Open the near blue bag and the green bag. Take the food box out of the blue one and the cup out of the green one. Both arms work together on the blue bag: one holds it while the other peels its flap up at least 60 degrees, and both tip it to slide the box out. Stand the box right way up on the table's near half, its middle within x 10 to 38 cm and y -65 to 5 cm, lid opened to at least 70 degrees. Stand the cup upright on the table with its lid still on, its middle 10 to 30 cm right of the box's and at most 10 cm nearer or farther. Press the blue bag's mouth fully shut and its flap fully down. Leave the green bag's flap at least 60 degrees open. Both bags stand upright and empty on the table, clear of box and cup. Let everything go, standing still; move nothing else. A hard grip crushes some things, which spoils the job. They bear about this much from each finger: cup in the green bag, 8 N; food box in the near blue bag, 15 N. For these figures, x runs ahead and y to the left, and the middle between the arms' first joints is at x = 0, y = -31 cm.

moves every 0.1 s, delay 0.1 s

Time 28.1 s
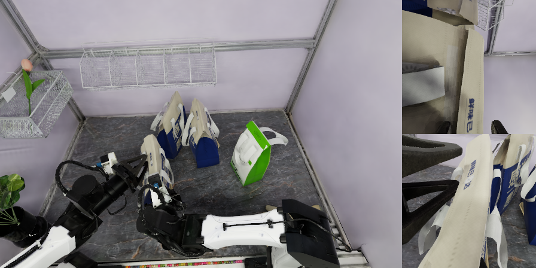C550 R464655325465529589593499537011 L455643343561502579504400500037

R497500500 L508484501
R497500499 L504483501
R497500499 L503480501
R498501499 L503477500
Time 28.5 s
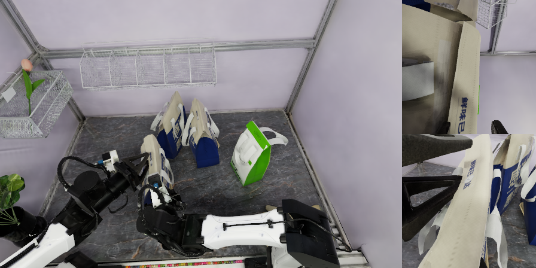C550 R464655325465529589593499537011 L456641343561506579505400504037

R498501500 L502477500502501498500
R498501500 L502477500503501498500
R498501499 L502478500504501497500
R498501499 L502478499504501497500
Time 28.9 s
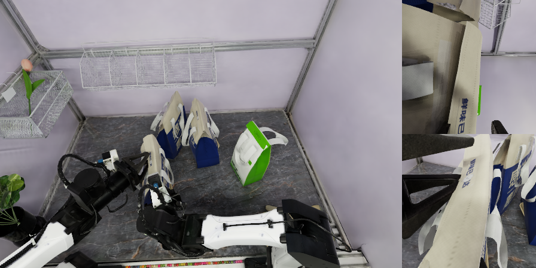C550 R464655325465529589593498537011 L456641343561509579507400506037

R498501499 L502478499504501497500
L502478499505501497500
L502480499504501498500
L501488499503501499500
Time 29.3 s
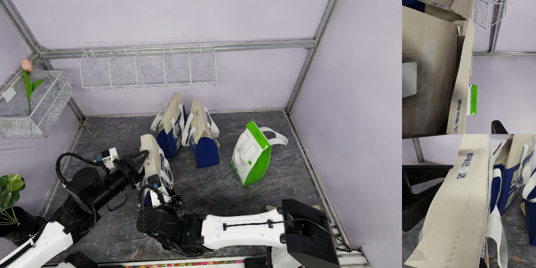C550 R464655325464529589592498538011 L457639343561507579505400505037

hold
L501505500
L500505500
L500505500
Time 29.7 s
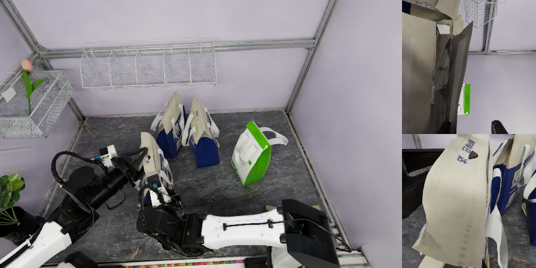C550 R464655325463530588592498539011 L457634343562503579503400501037

L500505501
L500505501
L500505501
L500505501
